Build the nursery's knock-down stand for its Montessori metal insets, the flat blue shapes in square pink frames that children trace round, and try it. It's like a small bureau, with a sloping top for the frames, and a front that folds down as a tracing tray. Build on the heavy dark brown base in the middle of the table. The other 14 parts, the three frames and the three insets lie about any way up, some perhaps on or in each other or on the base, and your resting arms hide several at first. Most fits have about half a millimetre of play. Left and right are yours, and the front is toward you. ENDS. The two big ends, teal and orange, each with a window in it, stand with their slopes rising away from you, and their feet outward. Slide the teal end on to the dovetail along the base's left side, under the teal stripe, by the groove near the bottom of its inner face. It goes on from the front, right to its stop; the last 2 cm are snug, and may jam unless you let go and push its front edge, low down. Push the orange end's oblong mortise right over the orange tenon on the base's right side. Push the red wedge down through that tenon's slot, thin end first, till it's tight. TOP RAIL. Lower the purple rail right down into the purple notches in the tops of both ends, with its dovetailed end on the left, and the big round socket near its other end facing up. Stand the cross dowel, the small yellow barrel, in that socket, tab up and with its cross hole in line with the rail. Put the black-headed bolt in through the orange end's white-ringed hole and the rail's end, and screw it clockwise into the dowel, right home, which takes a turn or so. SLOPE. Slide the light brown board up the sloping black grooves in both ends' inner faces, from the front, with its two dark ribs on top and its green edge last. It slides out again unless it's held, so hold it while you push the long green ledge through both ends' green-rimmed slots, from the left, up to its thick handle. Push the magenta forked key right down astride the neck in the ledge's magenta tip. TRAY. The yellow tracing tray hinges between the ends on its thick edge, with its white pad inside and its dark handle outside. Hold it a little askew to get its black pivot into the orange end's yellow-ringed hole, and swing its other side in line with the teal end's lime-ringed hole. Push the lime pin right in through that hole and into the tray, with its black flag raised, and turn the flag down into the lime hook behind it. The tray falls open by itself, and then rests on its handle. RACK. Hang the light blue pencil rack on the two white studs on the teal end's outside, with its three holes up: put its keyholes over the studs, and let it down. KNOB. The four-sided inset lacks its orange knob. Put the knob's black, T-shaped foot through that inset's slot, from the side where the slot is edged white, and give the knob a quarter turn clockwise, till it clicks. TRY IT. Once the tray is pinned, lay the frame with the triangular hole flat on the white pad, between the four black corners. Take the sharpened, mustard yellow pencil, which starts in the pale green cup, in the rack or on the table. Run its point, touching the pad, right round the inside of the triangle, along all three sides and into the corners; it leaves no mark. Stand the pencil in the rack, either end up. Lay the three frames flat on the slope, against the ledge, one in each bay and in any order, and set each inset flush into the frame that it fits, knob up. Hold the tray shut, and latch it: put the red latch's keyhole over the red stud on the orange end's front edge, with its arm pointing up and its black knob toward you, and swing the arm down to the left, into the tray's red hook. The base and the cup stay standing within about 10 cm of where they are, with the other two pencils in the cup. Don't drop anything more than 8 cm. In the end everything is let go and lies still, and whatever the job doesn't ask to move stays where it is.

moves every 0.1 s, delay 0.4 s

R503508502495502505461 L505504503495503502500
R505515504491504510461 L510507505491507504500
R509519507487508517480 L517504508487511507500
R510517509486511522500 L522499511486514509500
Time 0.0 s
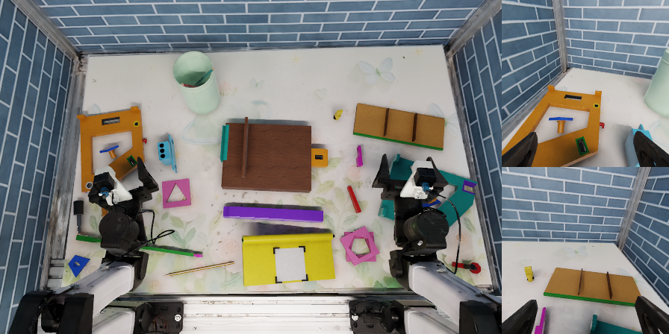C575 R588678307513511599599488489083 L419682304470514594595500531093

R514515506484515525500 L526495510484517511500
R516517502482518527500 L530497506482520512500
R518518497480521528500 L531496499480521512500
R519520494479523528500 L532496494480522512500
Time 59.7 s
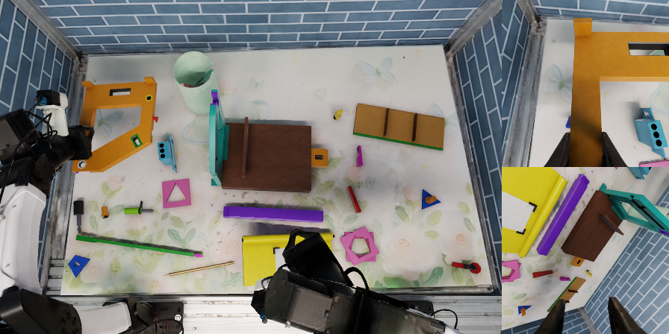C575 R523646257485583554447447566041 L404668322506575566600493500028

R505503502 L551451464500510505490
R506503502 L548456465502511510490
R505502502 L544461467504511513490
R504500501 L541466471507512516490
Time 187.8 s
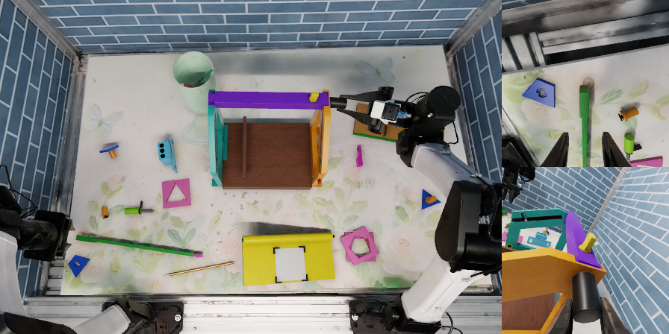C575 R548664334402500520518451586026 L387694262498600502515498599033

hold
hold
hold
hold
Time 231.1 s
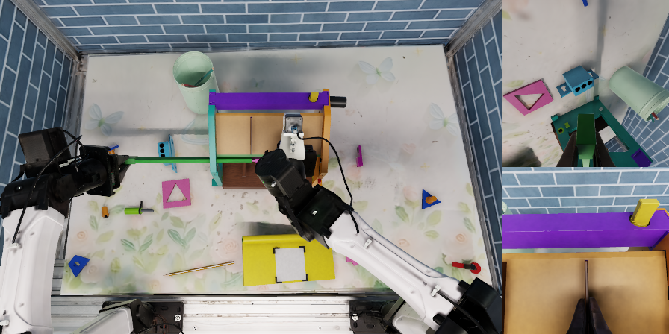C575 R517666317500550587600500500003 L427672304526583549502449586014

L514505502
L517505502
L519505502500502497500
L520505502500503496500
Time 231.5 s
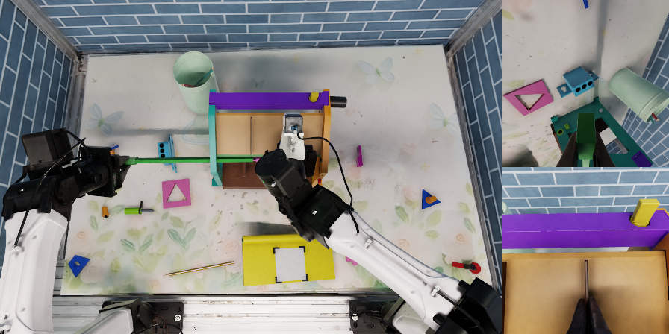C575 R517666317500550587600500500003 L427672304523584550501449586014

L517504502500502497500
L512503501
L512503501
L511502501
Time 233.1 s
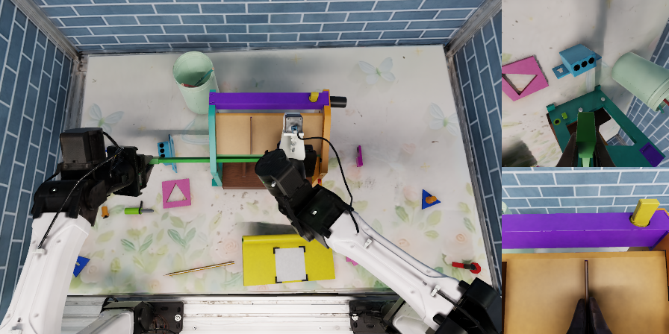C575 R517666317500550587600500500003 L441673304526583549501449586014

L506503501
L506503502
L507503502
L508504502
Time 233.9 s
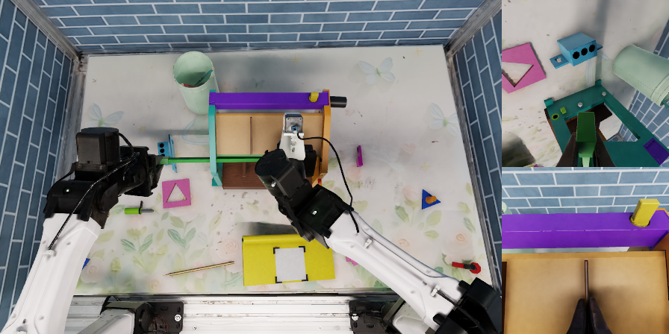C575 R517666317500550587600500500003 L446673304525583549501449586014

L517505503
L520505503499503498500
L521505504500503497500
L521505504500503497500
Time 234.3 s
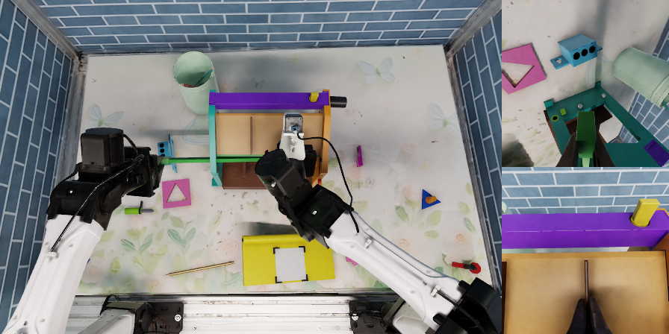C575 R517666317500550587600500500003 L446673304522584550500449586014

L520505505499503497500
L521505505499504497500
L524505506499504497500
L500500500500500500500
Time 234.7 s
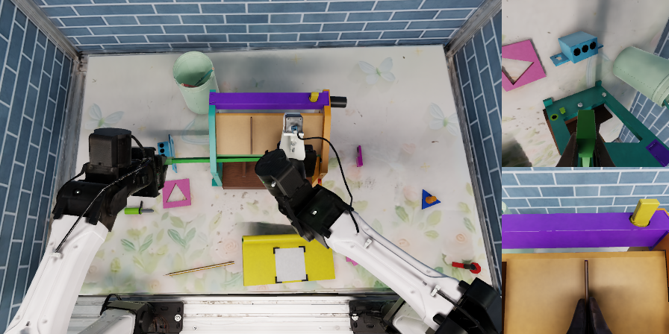C575 R517666317500550587600500500003 L448673304521584550500449586014

L500500500
L495500500
L496500499
R500500500500500500514 L496500499
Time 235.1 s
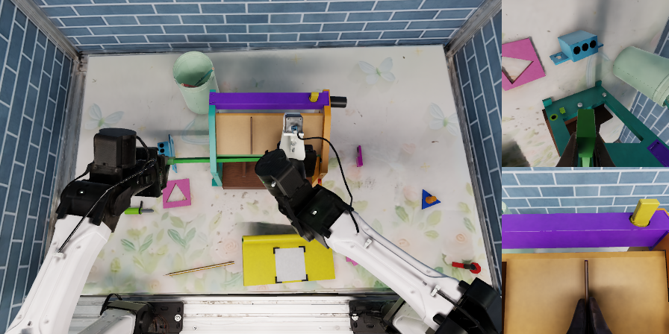C575 R517666317500550587600500500003 L451673304521584550500449586014

R500500500500500500511 L496500499
R500500500500500500508 L496500499
R498503496 L496500500
R497506494498499498500 L497500500
R498505495 L497500500
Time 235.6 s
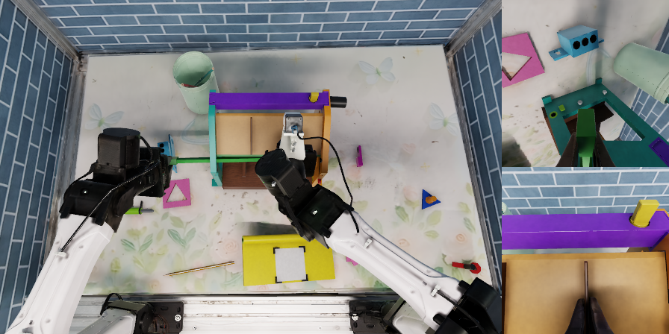C575 R518665318500549587600501499014 L451673304521584550500449586014

R500505496 L498500500
R500505496 L498500500
R500504497
R500503498
R501502499
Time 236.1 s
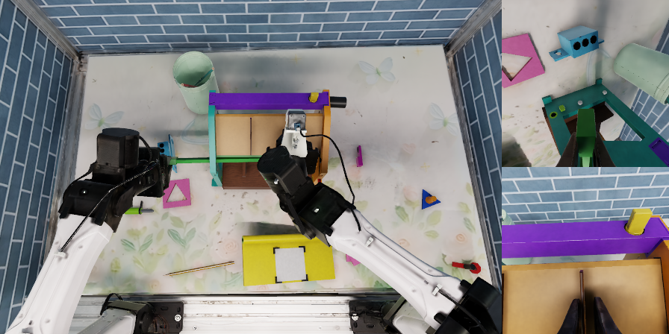C575 R518665318500549587600501499014 L450673304521584550500449586014

hold
hold
hold
R502496486
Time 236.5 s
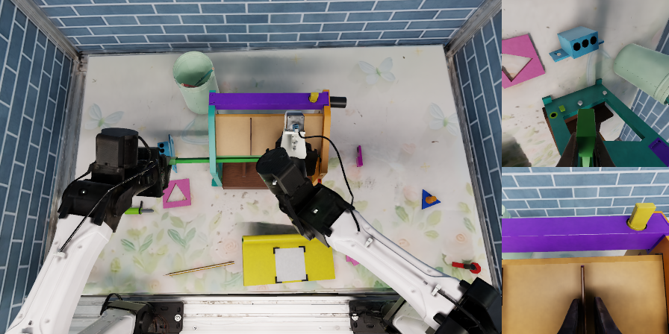C575 R518666317501550587600500499014 L450673304521584550500449586014

R504491472500502500500
R506487464
R510480463
R514484475502502502500
R515492485
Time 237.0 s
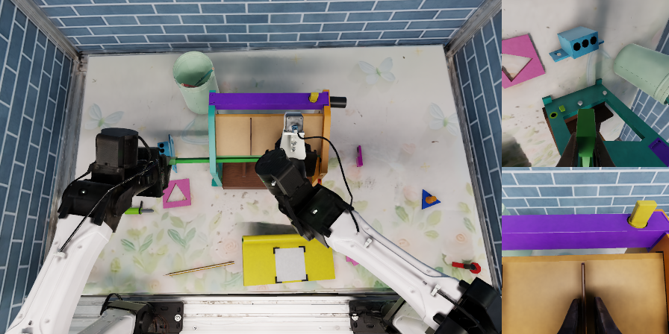C575 R516666313500551586600498501014 L450673304521584550500449586014

R515500490
R513502492
R512500492
R511497492
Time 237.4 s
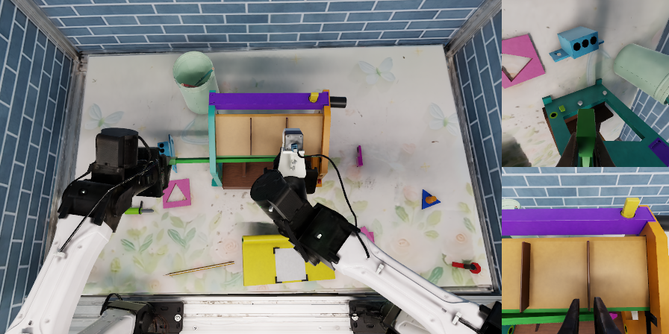C575 R518661305500550587600499501014 L450673304521584550500449586014

R508495493
R507496495
R506497496
R507498496
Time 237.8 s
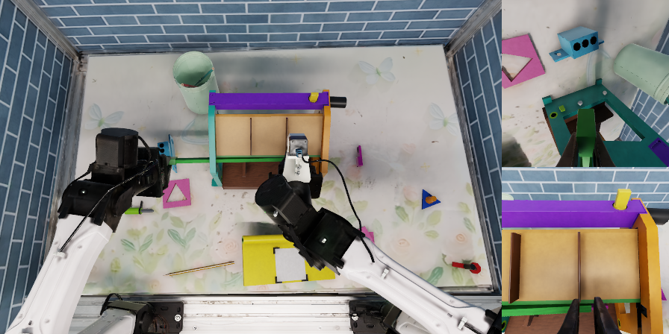C575 R519663304500550586600498500014 L450673304521584550500449586014

R507497496
R507497497
R505496498
R503497499
hold
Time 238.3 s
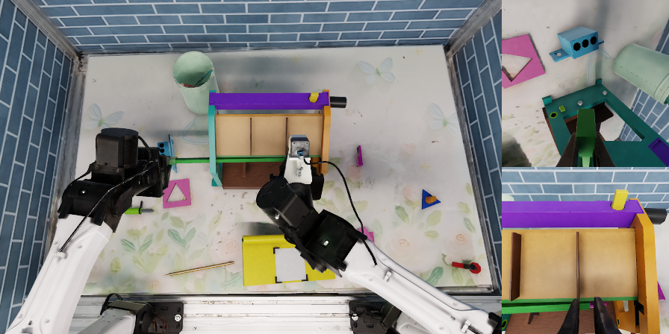C575 R520662303501550586600499500014 L450673304521584550500449586014

hold
hold
hold
hold
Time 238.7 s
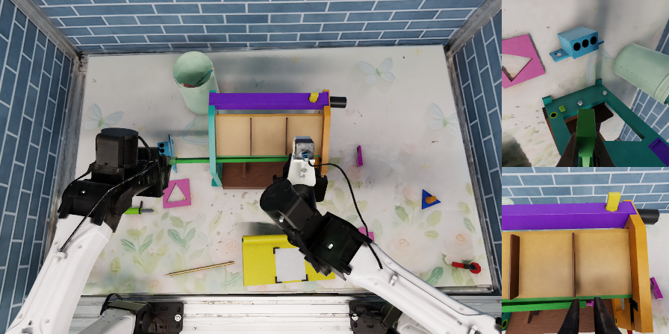C575 R521661303501549587600500499014 L450673304521584550500449586014

L498502502
L496503503500500501500
L495503503
L499503503
L502503503500501501500
L502503503
L505503503
L508503503
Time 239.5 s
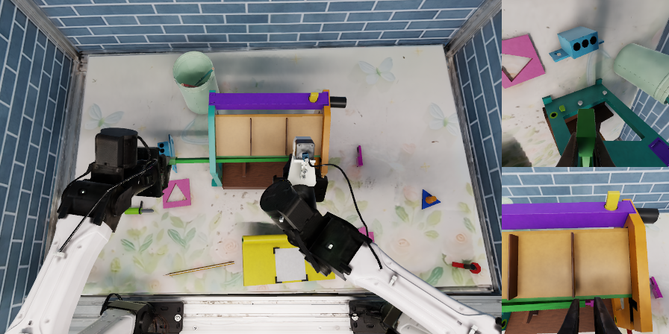C575 R521661303501549587600500499014 L450673304521584550501449586014

L508503503
L509503503
L512504503
L512504503
L515504503
L517504504
L518504504
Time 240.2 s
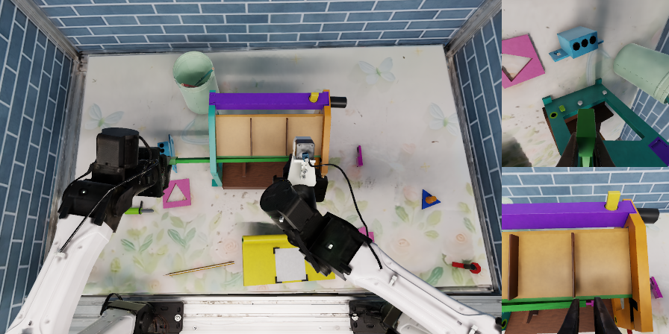C575 R521661303501549587600500499014 L450673304519584550501449586014

L521504504
L524504504500502497500
L524504503500503497500
L500500500500500500500
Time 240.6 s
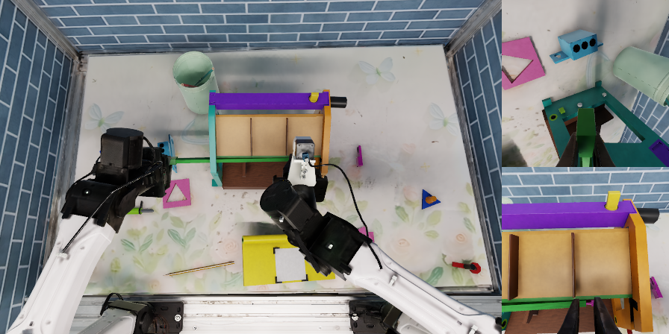C575 R521661303501549587600500499014 L451673304516585550501449586014

L500500500500500500500
hold
L504500500
L503500500500501499526
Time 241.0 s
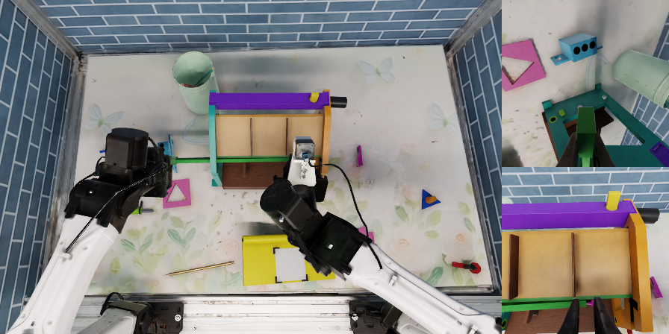C575 R521661303501549587600500499014 L451673304513585550501449586014

L503501500500501499526
L505501500500502499515
L506501501
L505500500500506493500
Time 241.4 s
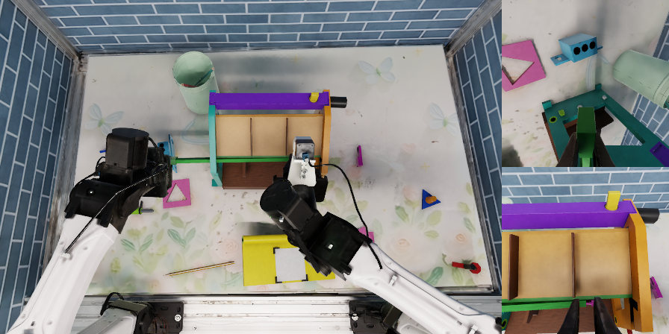C575 R521661303501549587600500499014 L451673304514585550501449586032

L504499500500510488500
L502499499501515479500
L501498498501519474500
L503500496501523468500
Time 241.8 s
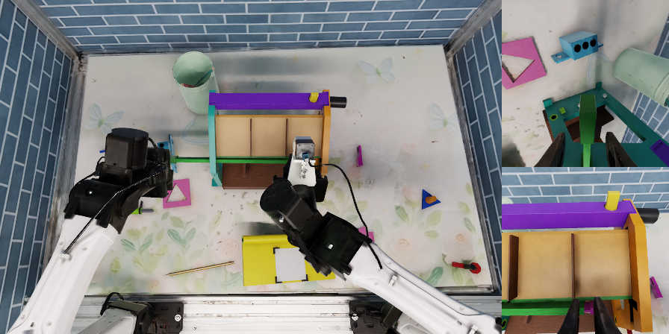C575 R521661303501549587600500499014 L452672303518585549501450586039

L507502495501527464500
L510508495500527462500
L512509495499527462500
L513502497501523465500
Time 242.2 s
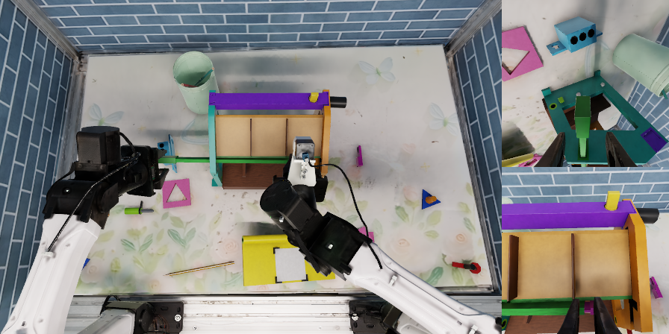C575 R521661303501549587600500499014 L448669304539578548500448585039

L511498499502520468500
L509499499502515474500
L506502499500511479500
L505502497499506486500
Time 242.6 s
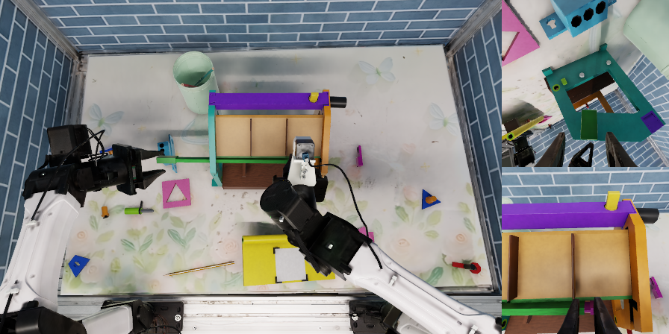C575 R521661303501549587600500499014 L447674305575558532502450587039

L504501496498503490500
L504501496498501493500
L503502497497501494500
L502503498497500495500
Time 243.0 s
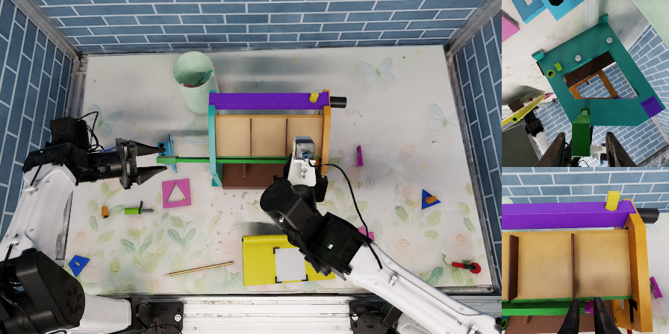C575 R521661303501549587600500499014 L448674306586545525503448585039

L501503498497500495500
L501504499497500496500
L501505499497500497500
L501503499
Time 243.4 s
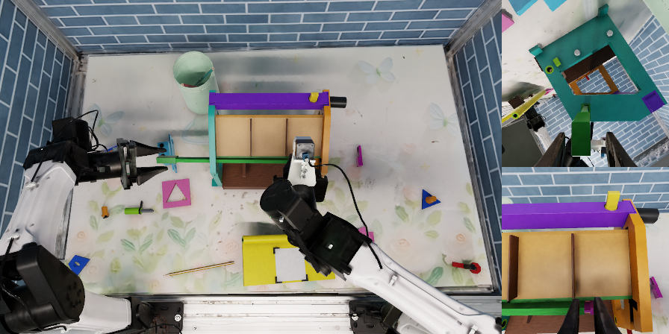C575 R521661303501549587600500499014 L449673305587543524503447585039

hold
hold
hold
hold
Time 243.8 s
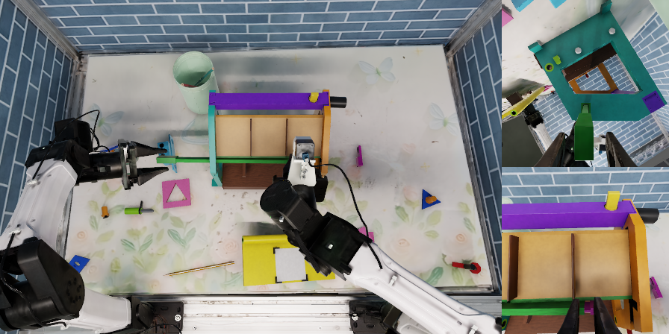C575 R521661303501549587600500499014 L449674305588540523501449586039

L501505502500500500495
L502508504500499501495
L505508503500499501495
L507507501499500501495
L506504501500500501495
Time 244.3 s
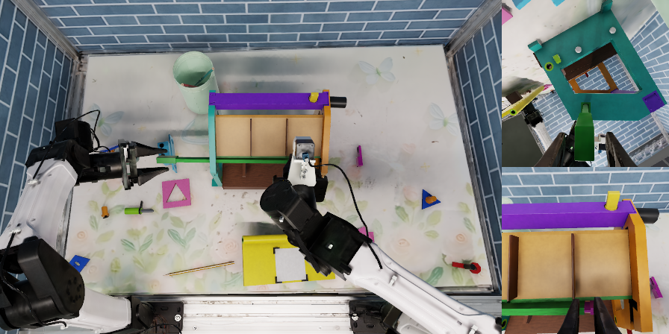C575 R521661303501549587600500499014 L449674305589540523501449586038

L505501501501500501495
L505501501
L504500500
L504499500
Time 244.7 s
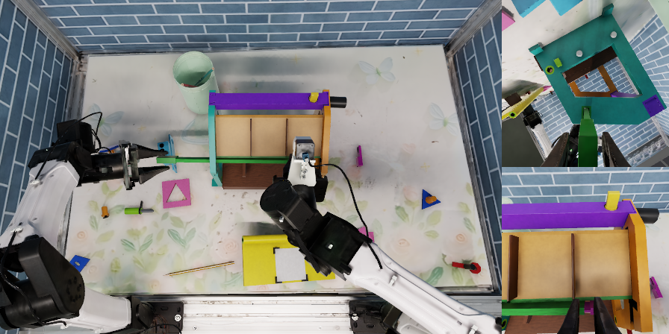C575 R521661303501549587600500499014 L449676305588540524500450586030

L504499500
L503499500
L502498500
L500498500
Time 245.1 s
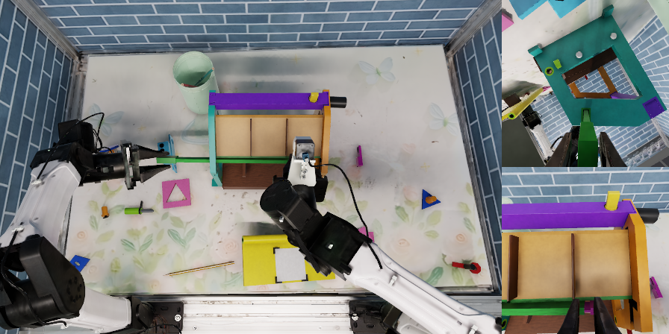C575 R521661303501549587600500499014 L450676306588540524499450587027

L500498500
hold
hold
hold
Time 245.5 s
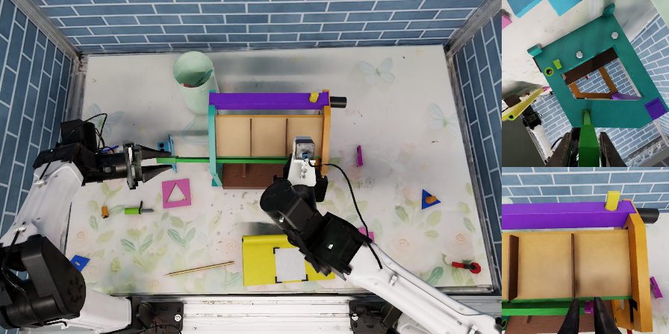C575 R521661303501549587600500499014 L450676306588540524500449586027

hold
L499501499499500501495
L499501499499500501495
L500500499499500501492
L500500499499500500492
L500500499499500500492
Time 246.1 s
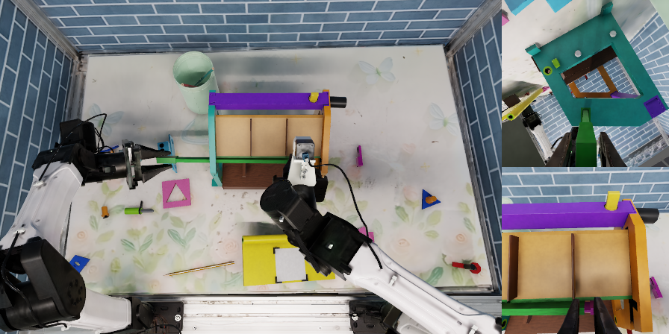C575 R521661303501549587600500499014 L450676306588540524500449586025

L500499499500500500493
L500499500499500500494
L500500499499500500495
L500499500499500500495
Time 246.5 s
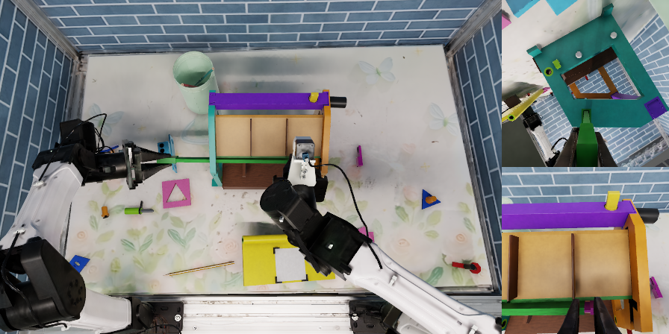C575 R521661303501549587600500499014 L450676306588541524500449586014

L500499500499500500506
hold
hold
hold
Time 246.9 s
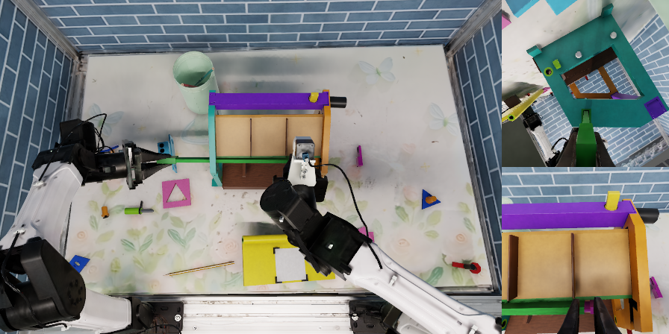C575 R521661303501549587600500499014 L450676306588541524500449586014

hold
hold
hold
hold
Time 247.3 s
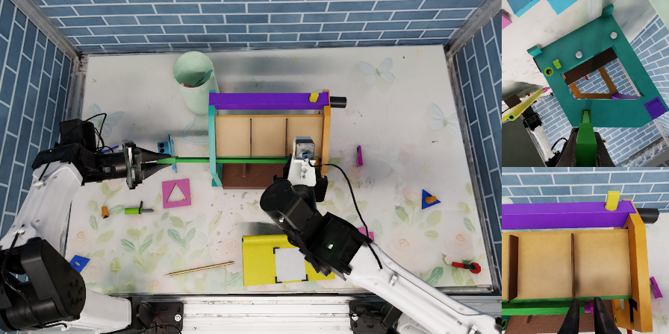C575 R521661303501549587600500499014 L450676306588542524500450586014

L503499499
L505497498500500500500
L505497498
L508497498
L510498499
L511498499
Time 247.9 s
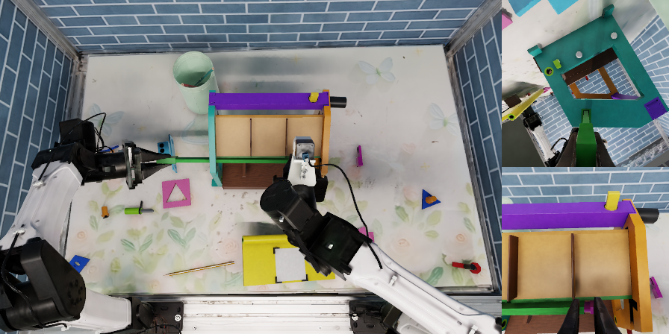C575 R521661303501549587600500499014 L450676306587542524500450587014

L511499499
L512499499
L511499499
L512499499
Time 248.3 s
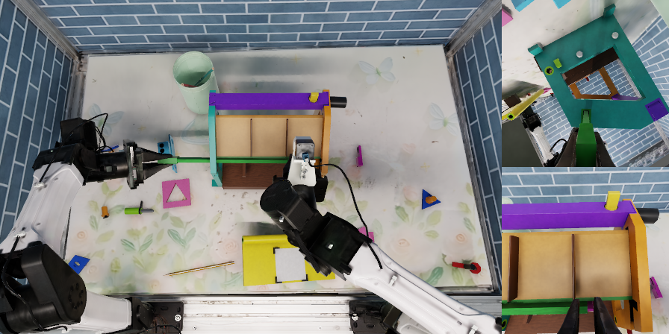C575 R521661303501549587600500499014 L452675306587544524501451587014

L513500499
L512500499
L513500499
L513500499
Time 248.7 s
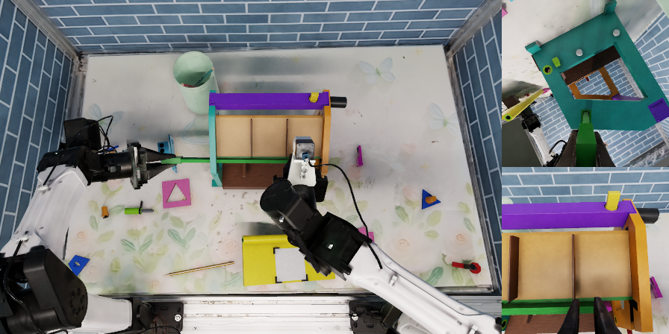C575 R521661303501549587600500499014 L454675305587544524501451587014

L511500499
L512500500
L513500500
L512500499
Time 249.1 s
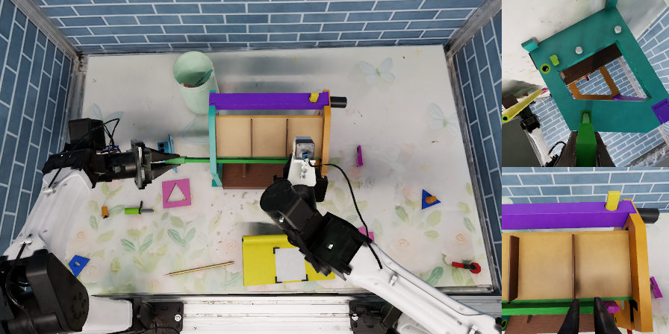C575 R521661303501549587600500499014 L456675305587544524501451587014

L500500500500500500500
L500500500
hold
hold
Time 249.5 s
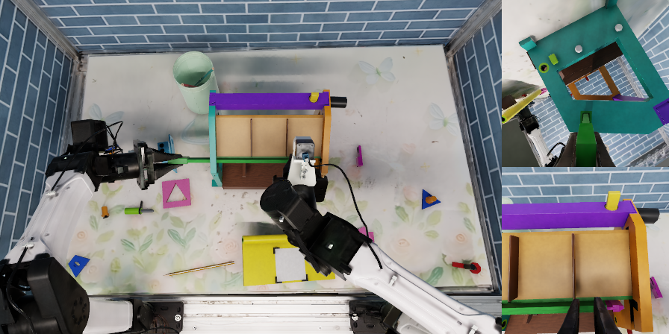C575 R521661303501549587600500499014 L457675305586544525500451587014

hold
L504499500501499501500
L507498500501498503500
L509499500501498503500
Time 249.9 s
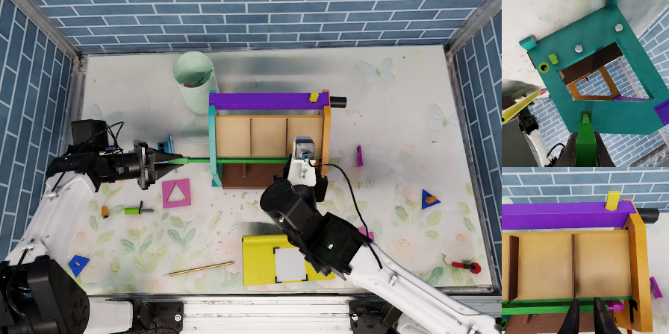C575 R521661303501549587600500499014 L457675305586544525500451587014

L512500500
L511501500
L510501501
L510502501
L509501501
L509501501
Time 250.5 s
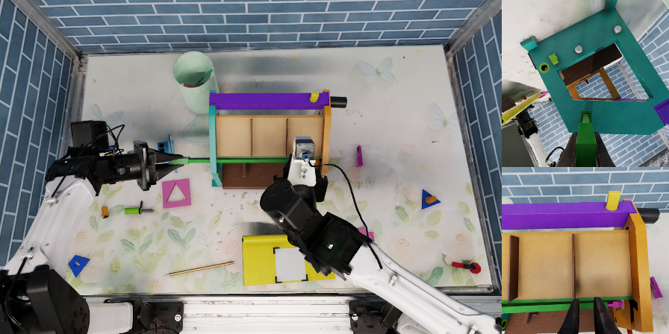C575 R521661303501549587600500499014 L458674305584548527500451587014

L509501501
L509502501
L509501501
L511502501501502498500
L514502501501502496500
L516502501501502497500
L518502501501502497500
L519501501500502497500
L517501501500501497500
L514501501
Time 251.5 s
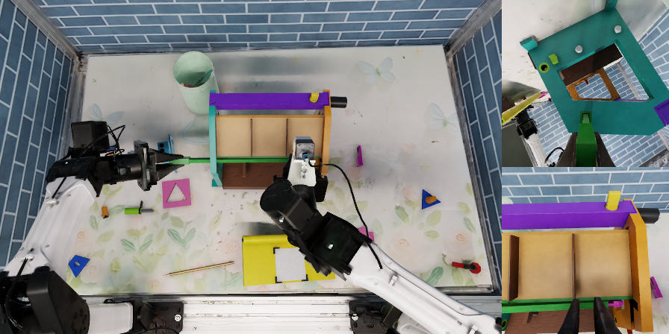C575 R521661303501549587600500499014 L458675305584547527500451587014

L516501501
L518501501
L521501501
L521500501
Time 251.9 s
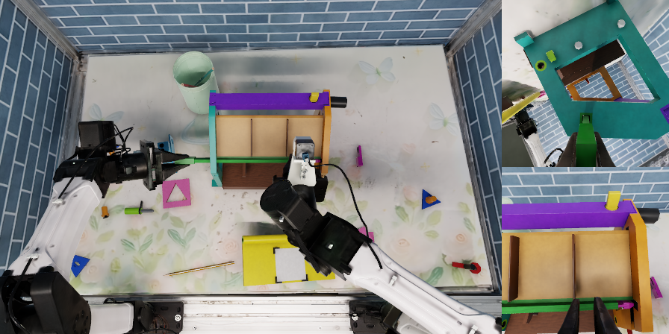C575 R521661303501549587600500499014 L461675305584547526500451587014

L500500500500500500500
hold
L501500500
L501499501
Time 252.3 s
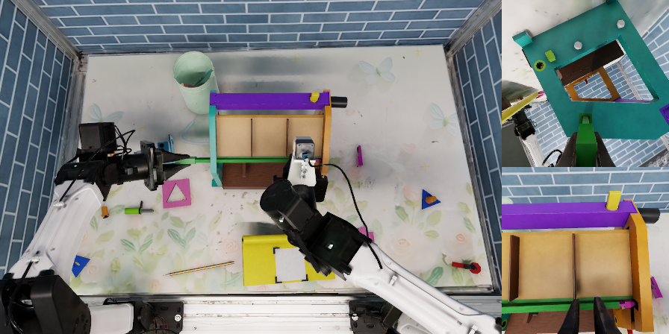C575 R521661303501549587600500499014 L462675305584547528499451587014

hold
L502499501
L498500502500500497500
L495501503500501496500
